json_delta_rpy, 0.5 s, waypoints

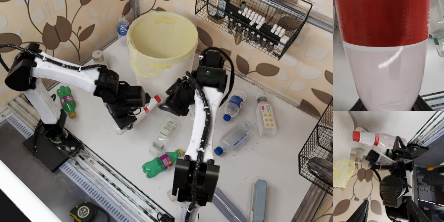R 234 -43 320, -15 72 -68, -96 -26 -6, 50. L 180 102 115, 16 -1 -99, -29 -96 -4, 47. Camera -203 -398 1065, 45 36 -82, 63 -77 0

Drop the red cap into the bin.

{"right": {"position": {"x": -0.1, "y": -0.1, "z": 0.2}, "rotation": {"roll": 0.0, "pitch": 0.0, "yaw": -0.1}}, "left": {"position": {"x": 20.5, "y": 4.7, "z": 31.2}, "rotation": {"roll": 5.8, "pitch": -22.9, "yaw": -18.1}, "grip": 0.04}}
